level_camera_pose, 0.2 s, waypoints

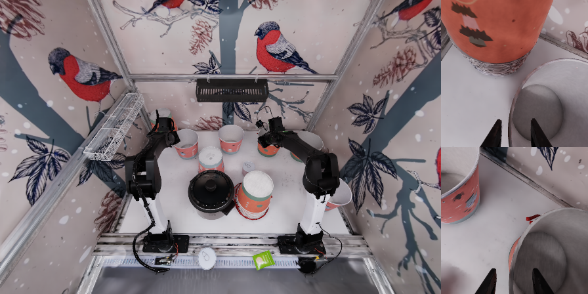R 246 711 674, -18 75 63, 85 -20 49, 35. L -289 704 665, -11 77 63, 91 -17 37, 27. Camera 849, 0 75 66, 100 0 0
R562678418482575563585480549035 L428676416489577563591483537027

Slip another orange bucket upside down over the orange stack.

R562681420481574564585480548036 L433662412497575567591474533027
